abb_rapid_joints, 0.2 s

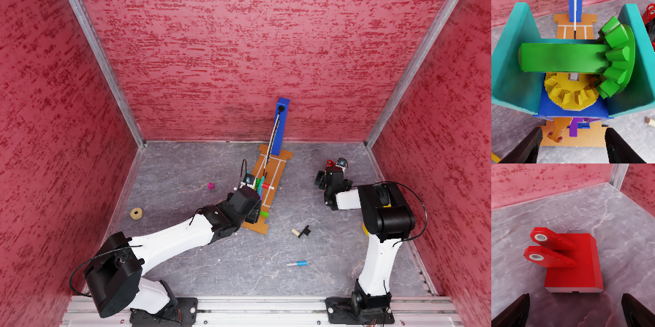R joints 5 117 54 28 25 16, 499 -335 39, 78 -36 -51, -41 -91 1, 88. L joints -49 82 54 -15 -21 -20, 305 45 165, 72 -28 -64, -35 -94 1, 61. Camera -127 61 893, 64 -1 -77, 0 -100 1
T_ROB_R: MoveAbsJ [4.8,117.1,54.3,28.4,24.6,16.5], vmax, fine, tool0;
T_ROB_R: g_MoveTo 88.0;
T_ROB_L: MoveAbsJ [-49.1,81.7,54.1,-15.3,-21.4,-19.5], vmax, fine, tool0;
T_ROB_L: g_MoveTo 61.1;

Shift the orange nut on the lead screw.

T_ROB_R: MoveAbsJ [4.8,117.2,54.4,27.9,24.5,16.5], vmax, fine, tool0;
T_ROB_R: g_MoveTo 88.1;
T_ROB_L: g_MoveTo 60.6;
